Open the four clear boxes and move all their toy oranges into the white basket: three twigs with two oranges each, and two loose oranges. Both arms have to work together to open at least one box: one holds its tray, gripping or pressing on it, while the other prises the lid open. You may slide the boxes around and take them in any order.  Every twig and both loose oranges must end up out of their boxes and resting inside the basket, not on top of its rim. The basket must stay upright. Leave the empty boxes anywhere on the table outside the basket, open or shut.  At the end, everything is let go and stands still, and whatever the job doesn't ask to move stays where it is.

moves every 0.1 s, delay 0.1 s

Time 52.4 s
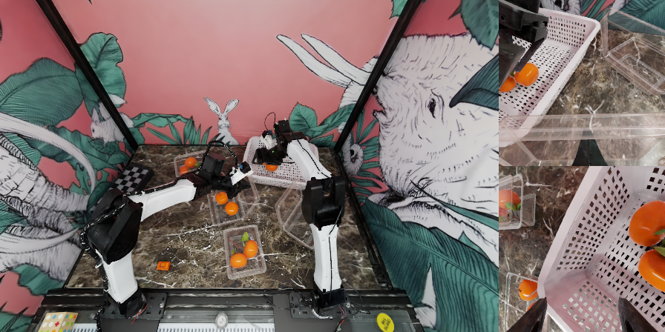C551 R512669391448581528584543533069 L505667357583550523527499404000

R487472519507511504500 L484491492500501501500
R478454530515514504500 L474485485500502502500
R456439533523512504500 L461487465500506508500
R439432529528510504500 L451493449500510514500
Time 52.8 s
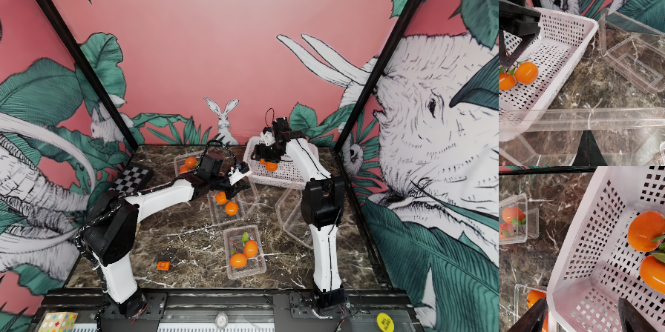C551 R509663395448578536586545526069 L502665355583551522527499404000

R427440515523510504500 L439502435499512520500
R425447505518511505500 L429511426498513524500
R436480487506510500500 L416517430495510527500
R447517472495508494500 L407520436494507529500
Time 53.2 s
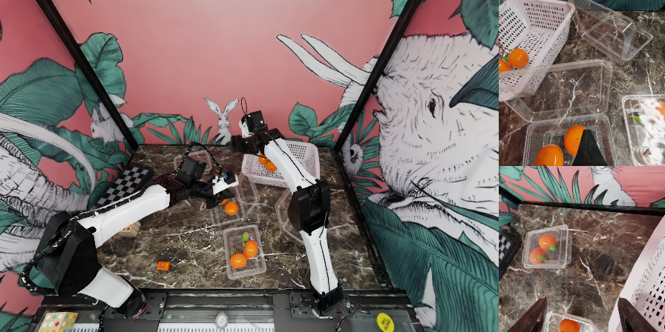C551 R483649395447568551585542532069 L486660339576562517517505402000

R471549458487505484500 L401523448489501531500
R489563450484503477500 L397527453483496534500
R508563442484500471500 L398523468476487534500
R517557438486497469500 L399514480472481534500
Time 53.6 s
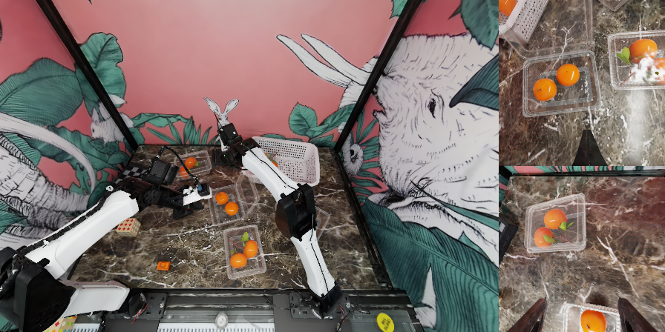C551 R470663380456580541590534528069 L458662328557581515521504402000

R519543440489495472500 L408503501470475531500
R518529444493492476500 L414501514467472529500
R514506463498494484500 L427507525468473525500
R510490480502495491500 L437510529470474522500
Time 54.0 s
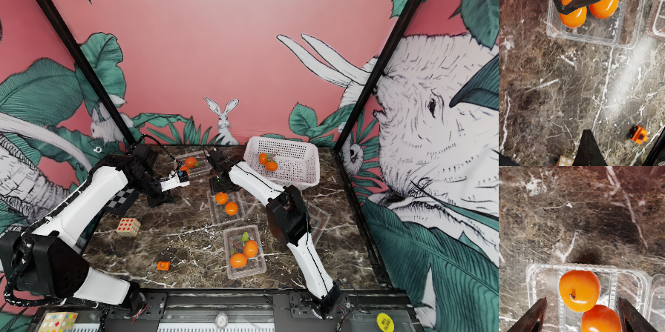C551 R473685360480595522595513530069 L431662338529595508547493412000

R507479496505498497500 L457509525478481516500
R506478500506499498500 L471507520486487510500
R506478501506499499500 L483503501490493506500
R506479502505499499500 L489502490491496503500
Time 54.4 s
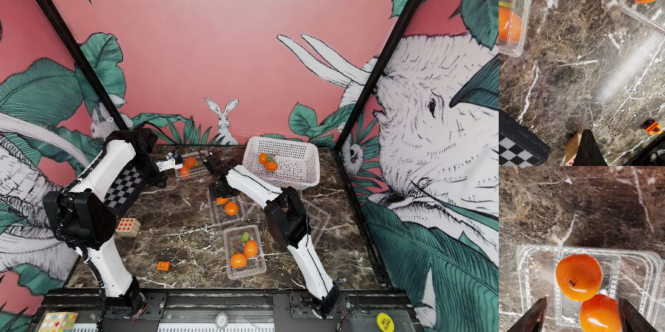C551 R474686356483597520594510532069 L419664354515599500564490424000

R505479501505499499500 L491502484491497502500
R504479502505499500500 L493503484491498502500
R503481502505499500500 L493503486492498502500
R502488501503500500500 L493504486492498501500
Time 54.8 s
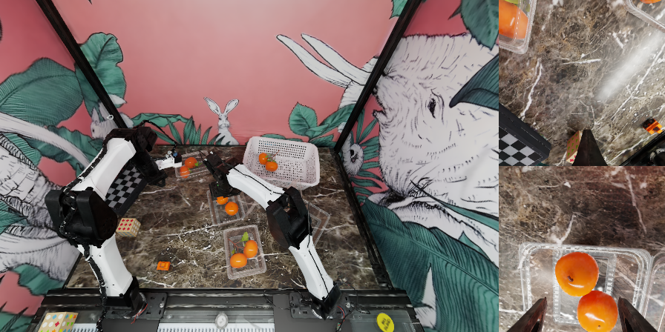C551 R474682357483596523594509532069 L418664354514599499565490425000

R502497500 L494503488493499501500
R501505498 L496502491495499501500
R500505498 L499501494497500500500
R500505499 L500500498
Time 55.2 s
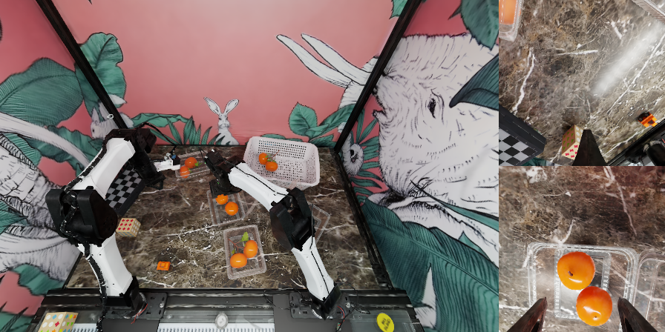C551 R475679357483595525594508533069 L417665351513599493566486427000

R500505499
R500505499
R499504500
R499503500
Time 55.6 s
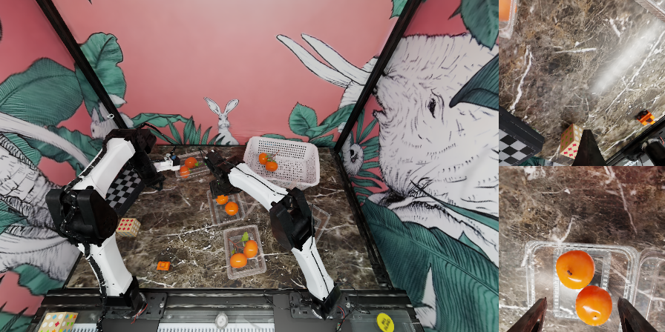C551 R475680357484596525594508533069 L416665350513599492566485427000

R499502501
R499502501
R497505499499499500500
R495508498
R491522500498498499500
R488535502
R487545506
R488546509
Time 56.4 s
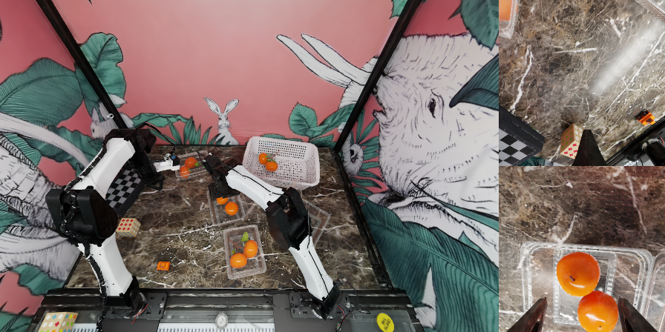C551 R474686356485596523594507534069 L416665350513599492567485427000

R491534509500500501495
R493522508501500502495
R495511506501500502494
R496505504501500502494
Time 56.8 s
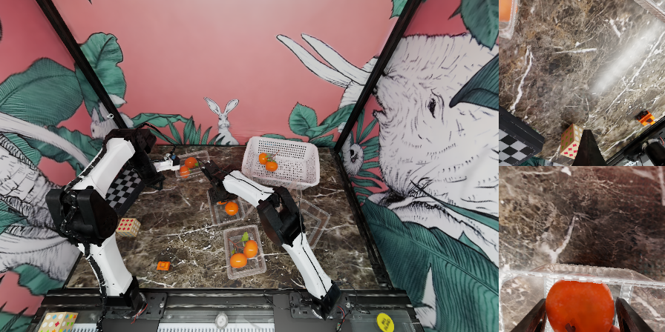C551 R472696358486596522594506534064 L416665350513599492567485427000

R498505503500500502494
R498506502500500501494
R499506501499500501494
R499506501499500501494
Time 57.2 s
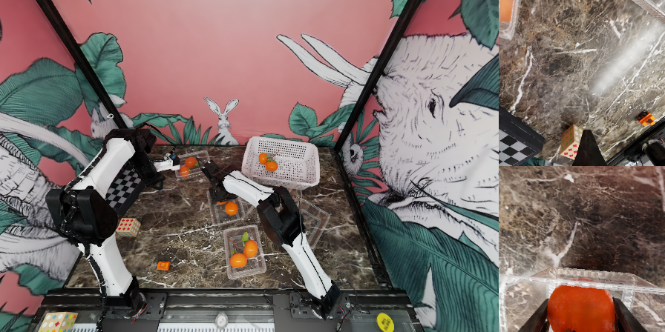C551 R471696359485596523594507534056 L417665351513599492567485427000

R500506501499500500494
R501505500499500500494
R501499500499500500494
R501493500500500500494
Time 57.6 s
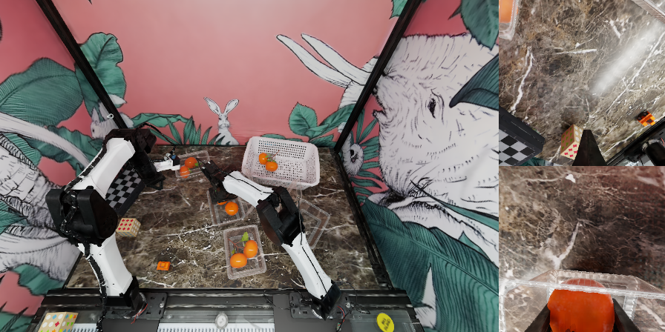C551 R470696359484596523594507534048 L417665351513599492566485427000

R501474499500500500494
R501455499500499500495
R500443500500500500495
R501441500500500500507
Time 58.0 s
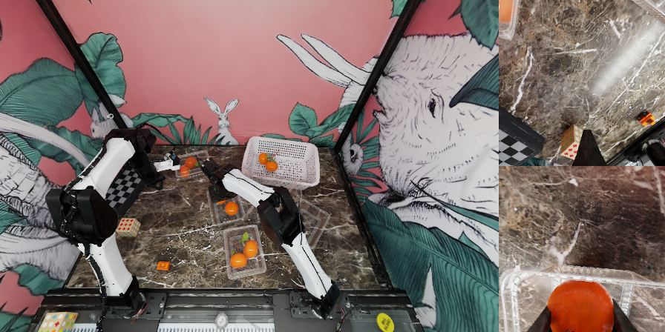C551 R470691359483596523594508534046 L417665351513599492566485427000

R505461496
R509483492497500496500
R510500491496500495500
R507501494497500497500
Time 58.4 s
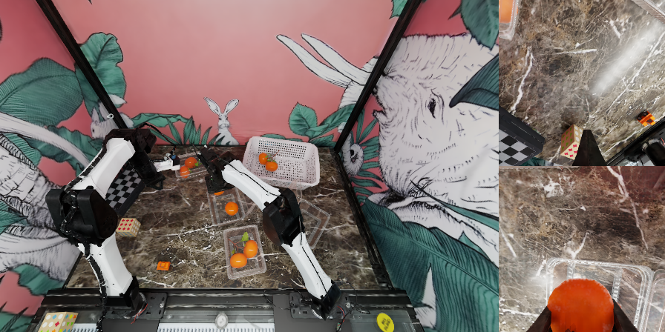C551 R469678360482595524593509534046 L417665351513599492566485427000

R505497497
R503496498
R502496498
R501495499
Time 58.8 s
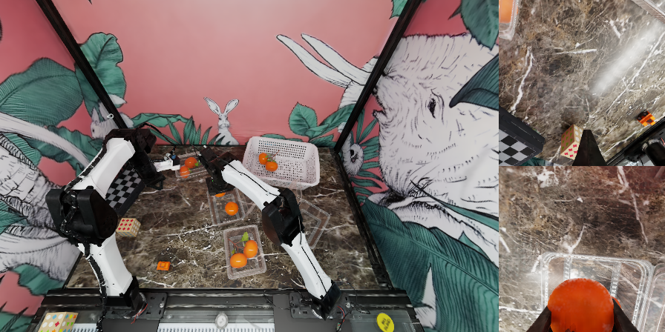C551 R470679359484596522594508534046 L417665351513599492566485427000

R501495500
R500495501
R499495501
R499495501
R499495501
R499495501
R499495501
R498489505504496501500
R496483509507493502500
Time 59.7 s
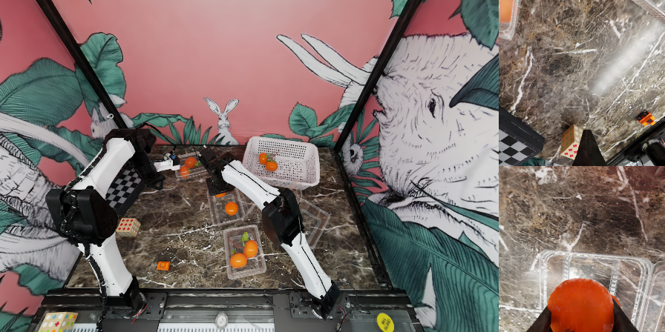C551 R470680358484596522594507535046 L417665351513599492566485427000

R490462522516483506500
R486443534524476509500
R490423549531471514500
R496412558534469516500
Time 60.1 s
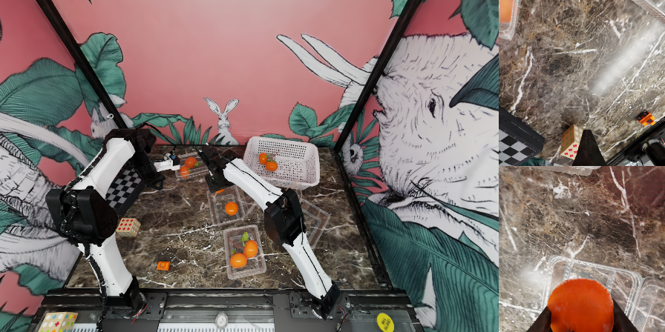C551 R469673363477593529587506550046 L417665351513599492566485427000

R511420562534468514500
R522432563533468511500
R537456558529468507500
R545472555526468504500
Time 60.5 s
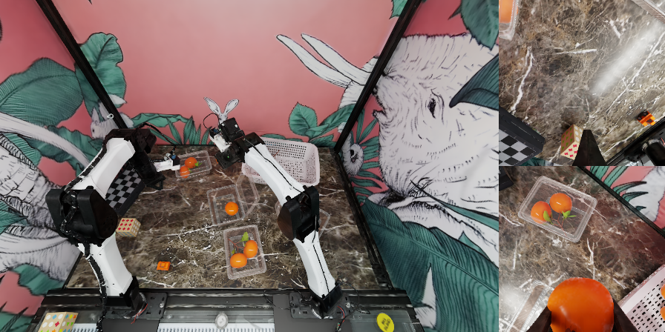C551 R476652383457578546570497571046 L417665351513599492566485427000

R552492546522468502500
R555510539518468501500
R549536530514468501500
R544560524510468501500
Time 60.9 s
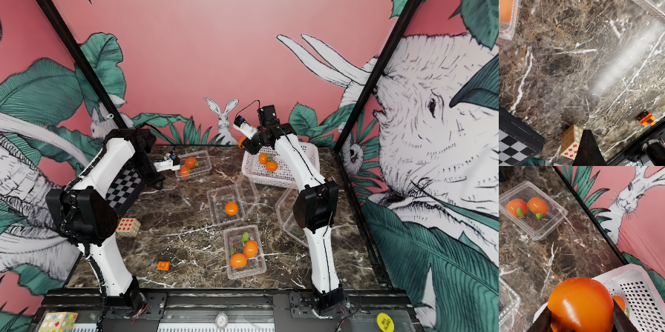C551 R499647399445568549552482584046 L417665351513599492566485427000

R530586517506469501500
R520597512504470503500
R505595506501477504500
R495587502498483504500
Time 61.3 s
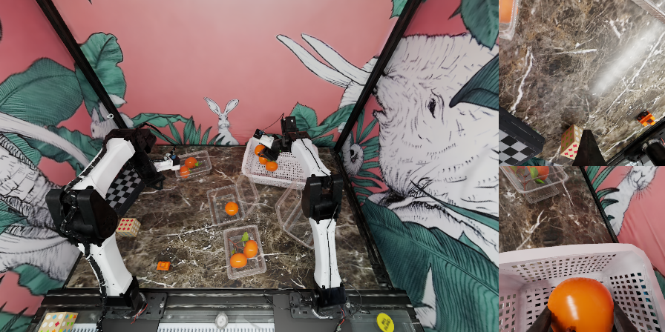C551 R515670406436567537531478593046 L417665351513599492566485427000

R487565498498489504500
R484547497498492504500
R486529497499495504530
R487521497499496504530
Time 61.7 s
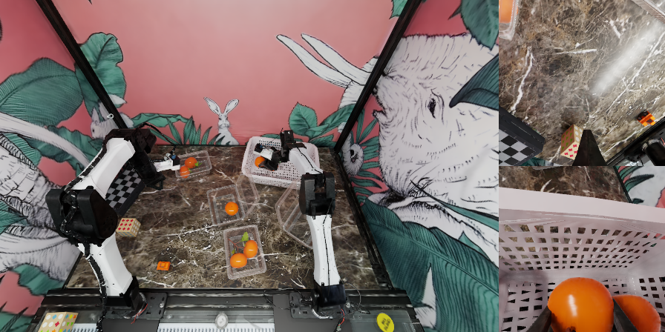C551 R515688407432567530522480595053 L417665351513599492566485427000

R489519496498497504517
R491520495496497503500
R492521494495497503500
R492520494495497503500
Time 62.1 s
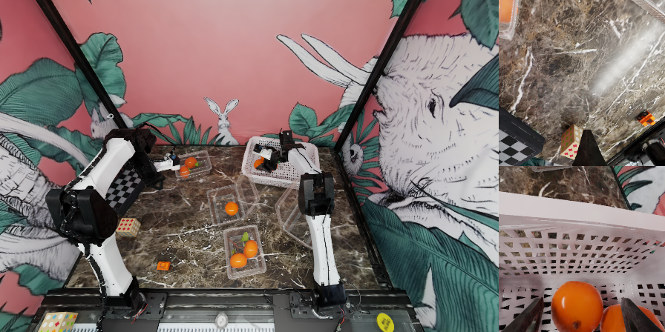C551 R513688408431566531522478595076 L417665351513599492566485427000

R492519494495498503500
R493517494495498503500
R494516494496498502500
R497513496497499501500
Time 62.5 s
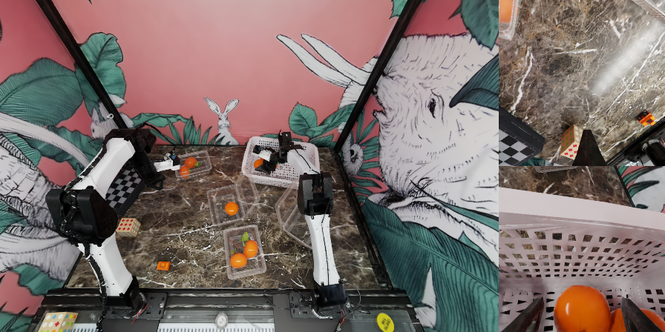C551 R512690407429565528520480596076 L417665351513599492566485427000

R500508498
R502506499
R502506499
R502505499
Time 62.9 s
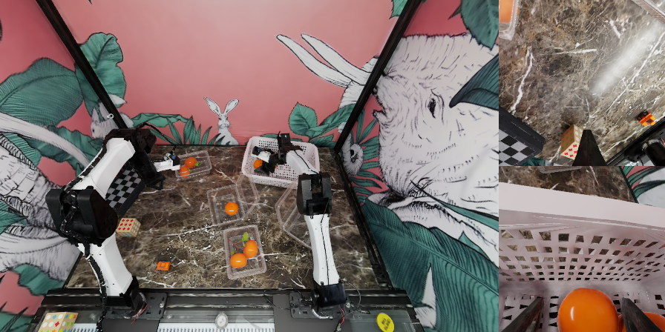C551 R511691406428564527519481596076 L417665351513599492566485427000

R502505499
R502505499
R502504499
R502504499
